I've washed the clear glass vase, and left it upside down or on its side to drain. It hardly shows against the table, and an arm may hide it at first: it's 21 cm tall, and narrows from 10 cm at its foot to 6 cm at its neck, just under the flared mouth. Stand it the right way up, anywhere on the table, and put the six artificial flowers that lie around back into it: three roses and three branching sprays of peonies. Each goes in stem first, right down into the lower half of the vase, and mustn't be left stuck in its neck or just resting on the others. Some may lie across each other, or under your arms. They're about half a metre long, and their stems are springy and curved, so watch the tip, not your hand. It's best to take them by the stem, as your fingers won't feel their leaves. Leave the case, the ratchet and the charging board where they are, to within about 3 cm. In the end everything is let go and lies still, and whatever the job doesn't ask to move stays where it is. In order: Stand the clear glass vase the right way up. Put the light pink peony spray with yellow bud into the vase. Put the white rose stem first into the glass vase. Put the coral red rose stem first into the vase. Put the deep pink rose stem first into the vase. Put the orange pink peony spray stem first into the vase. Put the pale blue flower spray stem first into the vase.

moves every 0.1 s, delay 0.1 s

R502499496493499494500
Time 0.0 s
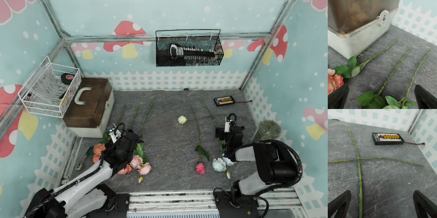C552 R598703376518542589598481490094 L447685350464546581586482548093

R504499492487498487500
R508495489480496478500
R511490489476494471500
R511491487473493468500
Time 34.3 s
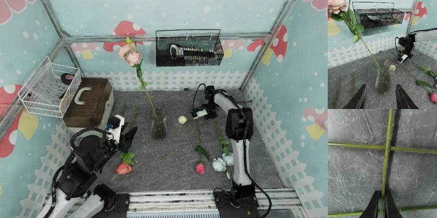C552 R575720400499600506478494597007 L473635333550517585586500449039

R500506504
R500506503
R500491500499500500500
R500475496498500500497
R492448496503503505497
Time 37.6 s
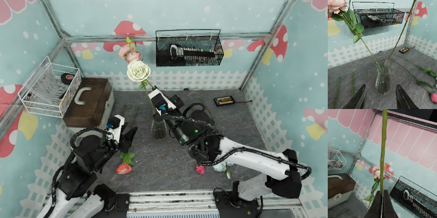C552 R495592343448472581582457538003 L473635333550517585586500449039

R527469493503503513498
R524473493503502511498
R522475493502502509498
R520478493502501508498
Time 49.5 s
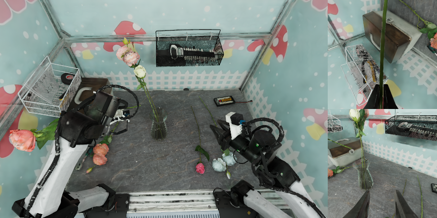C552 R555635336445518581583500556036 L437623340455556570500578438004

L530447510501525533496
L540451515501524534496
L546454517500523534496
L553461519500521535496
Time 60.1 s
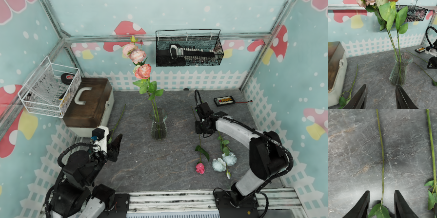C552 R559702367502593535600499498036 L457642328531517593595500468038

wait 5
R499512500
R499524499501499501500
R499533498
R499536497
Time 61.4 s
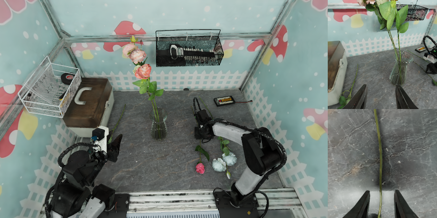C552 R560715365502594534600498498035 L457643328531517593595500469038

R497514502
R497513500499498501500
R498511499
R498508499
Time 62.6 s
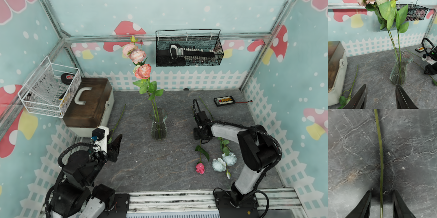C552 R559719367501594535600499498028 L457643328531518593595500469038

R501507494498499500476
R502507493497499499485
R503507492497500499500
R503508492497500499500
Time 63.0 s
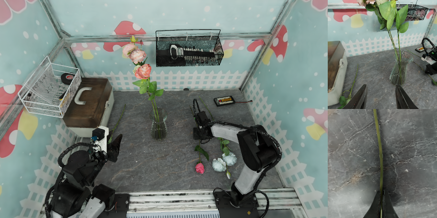C552 R558719368500593536600501499003 L457643328531518593595500469038

R505494487495500498500
R506481483493500497500
R511455479493496491498
R514430479495492486498
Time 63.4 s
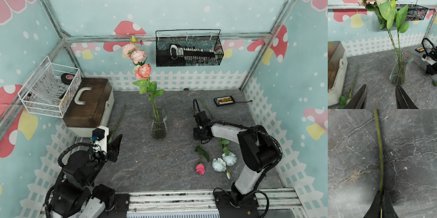C552 R559719365501594533600499499003 L457643328531518593595500469038

R512408487502485481498
R509400493508479478498
R509408491508475474498
R512416489507474471498
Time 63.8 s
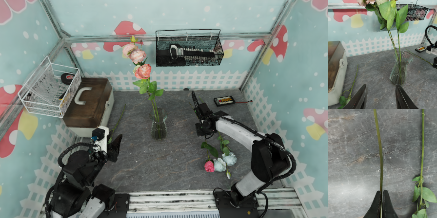C552 R561696363510593535598484514003 L457643328531518593595500469038

R514421488507474469498
R514419489508474469498
R513417489509475469498
R513415489510475470498
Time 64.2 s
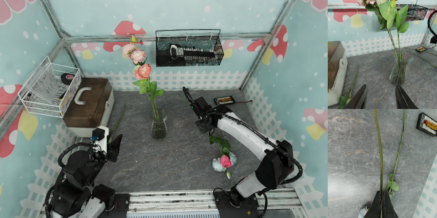C552 R561676361523586545583458538003 L457643328531518593595500469038

R513416489510475470498
R514417488510475470498
R513418488510475470498
R512418488510475470498
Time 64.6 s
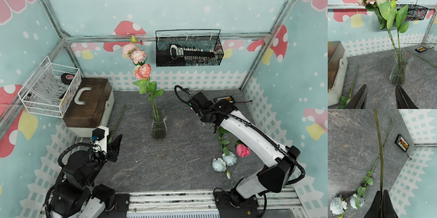C552 R560656360530575558555436554003 L457643328531518593595500469038

R511420487510475469498
R510421486511476469498
R507423484511476470498
R505424483511476470498
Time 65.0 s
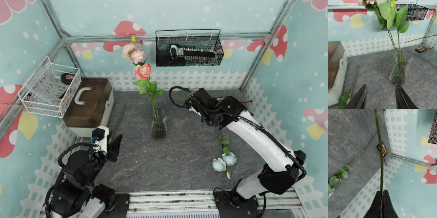C552 R558637358531562572519422560003 L457643328531518593595500469038

R502425483511477471498
R499427483511477471498
R494431485511477471498
R488437487510477470498
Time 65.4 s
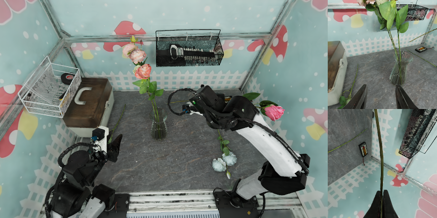C552 R554618354524548584481417553003 L457643328531518593595500469038

R477443493510478469498
R468446498511479470498
R458452506512482472498
R453456510513484474498
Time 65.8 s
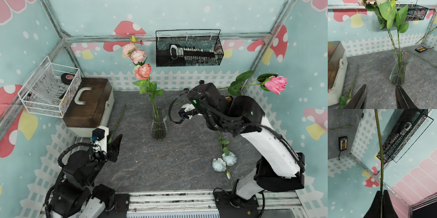C552 R543605352512537592445425537003 L457643328531518593595500469038

R461468511511489480498
R470478510510493486498
R488481504508497493498
R500480500507499499498
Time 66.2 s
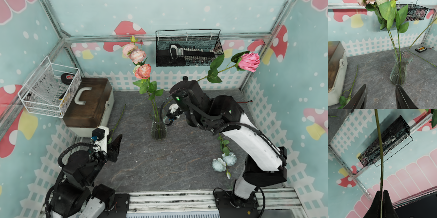C552 R528602357506529595424439523003 L457643328531518593595500469038

R505480497506501503498
R507481496505502504498
R508482496505502504498
R508483495505502505498
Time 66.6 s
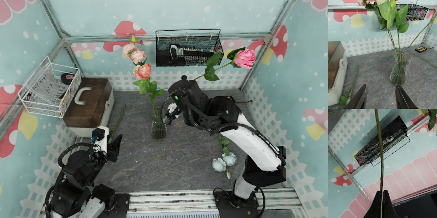C552 R527601357506527596422441521003 L457643328531518593595500469038

R507485496504501504498
R507487496503501504498
R508489496502501504498
R507491497502501503498
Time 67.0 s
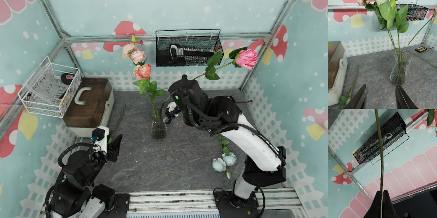C552 R527599357506525597423439520003 L457643328531518593595500469038

R506494497
R503498498
hold
R497504501
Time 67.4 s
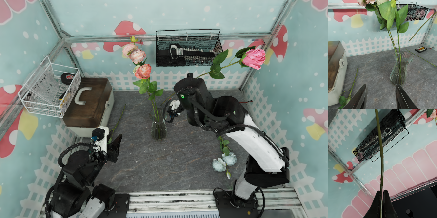C552 R529596356507523597425437520003 L457643328531518593595500469038

R497504502
R497504502
R497504501
R497504501
R497504501
R498503501
R498502501
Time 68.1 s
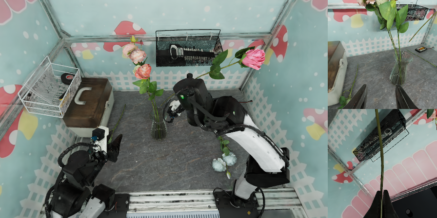C552 R529596356507523597425437520003 L457643328531518593595500469038

R498501501
R498501501
R490512506497499497498
R481523511494498494498
R474535516492498491498
R472542518490497488498
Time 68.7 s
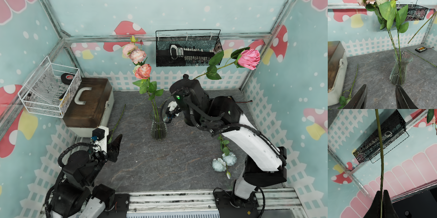C552 R526599357507525597423440521003 L457643328531518593595500469038

R477544518490498488498
R481543518490498488498
R482544518490499489498
R480547518489499489498
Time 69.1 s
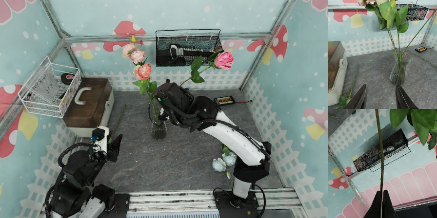C552 R518611363508532595417450524003 L457643328531518593595500469038

R479551518488498488498
R479553517488498489498
R480553516488498490498
R481555515487498489498
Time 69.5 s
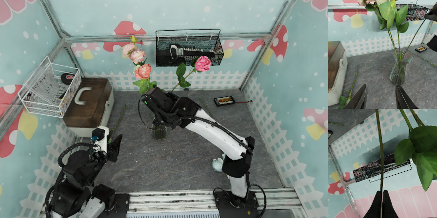C552 R510627368511540591411462527003 L457643328531518593595500469038

R482559512486497487498
R484562510485497486498
R489556506486497486498
R493551504487497486498
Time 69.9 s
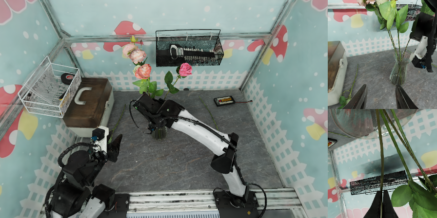C552 R503645372514549586407476529003 L457643328531518593595500469038

R498533502490498490498
R503518501493499493498
R506508500496500494498
R507503501497500495498
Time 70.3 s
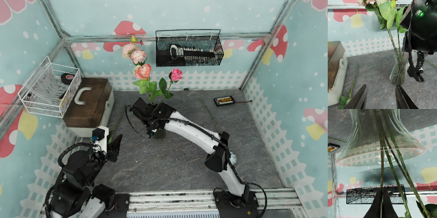C552 R500654372516554583405484528003 L457643328531518593595500469038

R506504501497500495498
R506504501497500496498
R505505501498500496498
R504505500498500496498
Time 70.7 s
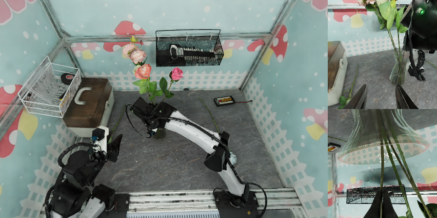C552 R501654373517555582405485529003 L457643328531518593595500469038

R502505499498499497498
R501504500
hold
hold
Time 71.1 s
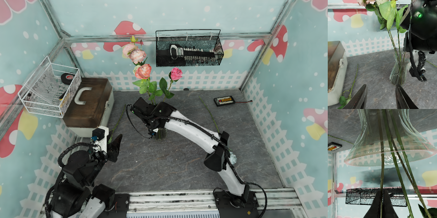C552 R502655372518556581405489528003 L457643328531518593595500469038

hold
hold
hold
R500500500501500500528
R500500499501500500528
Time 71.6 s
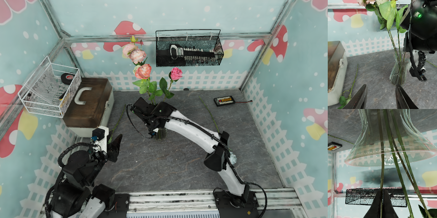C552 R502655373518556581405490528007 L457643328531518593595500469038

R497495483501499501519
R493487467501497502500
R494482450500500514500
R495475436499504526500
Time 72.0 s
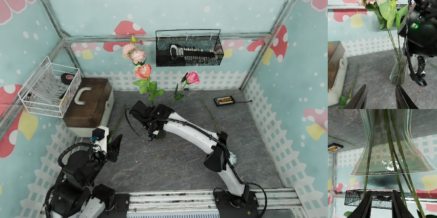C552 R500659369518557580404492527029 L457643328531518593595500469038

R509470441497510536500
R519470450494513541500
R527476460492515542500
R528481465491516542500
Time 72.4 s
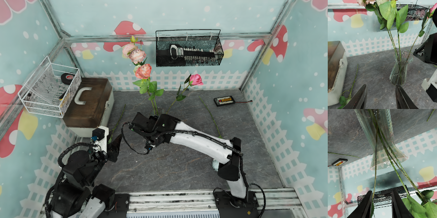C552 R502653351506563578411468532029 L457643328531518593595500469038

R526483468490516543500
R525483470490516543500
R525483472490517544500
R525482472490517544500
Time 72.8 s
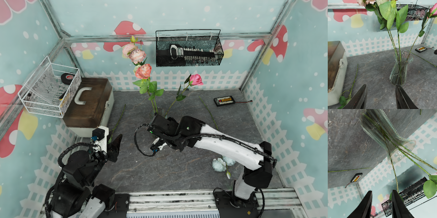C552 R513650342495570571432445549029 L457643328531518593595500469038

R524483473490517545500
R523483475490517544500
R522484477490516545500
R520484478490516545500
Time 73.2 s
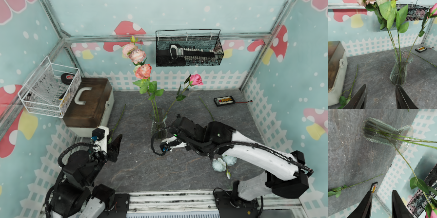C552 R524647335480572567463431563029 L457643328531518593595500469038

R520484480490516545500 L497512511495496505500
R518483482490515545500 L493524522490493510500
R517483485491515545505 L488541535483489517500
R517484487491514545505 L483552542478486522500
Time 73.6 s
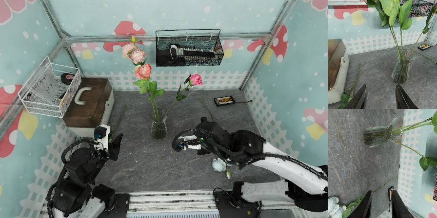C552 R535646329466568565500431572030 L456646331527524593596503472038

R516484489492513546500 L480556540477487524500
R515483492493513546500 L476556537477487524500
R514482493493512547500 L472553533479487524500
R513481495494512547500 L472551532479487524500
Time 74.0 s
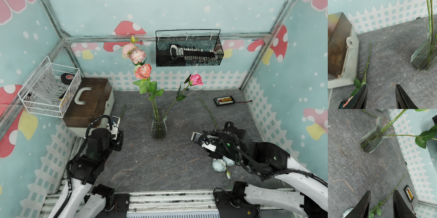C552 R545646327454557568536443574033 L450665344506553585597518482038

R513481497495511547500 L471550531480487524500
R513481498496511546500 L470547532481487524500
R515479498498510546500 L468546534482487524500
R515480497499510546500 L467545536484488524500
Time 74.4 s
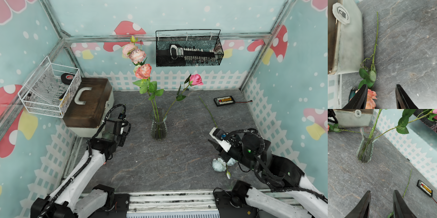C552 R554646327447542574567466566033 L443686353481574564592537485038

R516482496501509540500 L469544533486491520500
R515483495503508535500 L471544527488493515500
R507481496504503525500 L480525517494496509500
R499481496504499517500 L489508511499498506500
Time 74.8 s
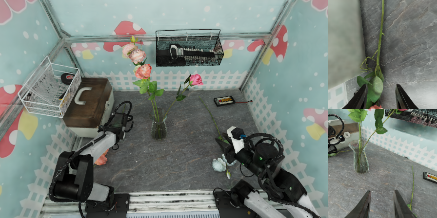C552 R562647327450527582584492554033 L434704361463580547585549484038

R493480496504496512500 L496496507502499504500
R492482495505496509500 L497495505501499503500
R494483496505496508500 L497496502
R495484496505497507500 L498498501
